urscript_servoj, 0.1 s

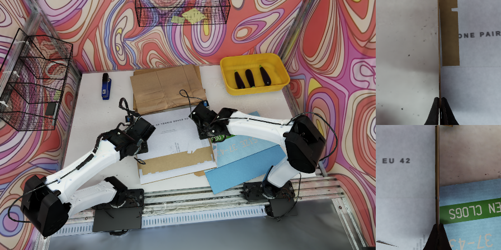R joints 52 90 60 -42 19 38, 250 -72 105, 44 4 -90, 18 -98 4, 2. L joints -41 57 40 -57 -24 -45, 190 233 116, 45 15 -88, 16 -98 -8, 2. Camera -189 39 918, 50 -3 -87, -6 -100 0
servoj([0.9097, 1.5670, 1.0552, -0.7262, 0.3329, 0.6604]) # right
rq_move(249) # right
servoj([-0.7132, 0.9940, 0.6933, -0.9885, -0.4151, -0.7898]) # left
rq_move(250) # left

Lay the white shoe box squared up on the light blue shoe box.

servoj([0.8036, 1.4520, 1.0014, -0.7561, 0.3886, 0.4928]) # right
rq_move(254) # right
servoj([-0.9028, 1.1951, 0.8248, -1.0023, -0.5020, -1.0133]) # left
rq_move(255) # left
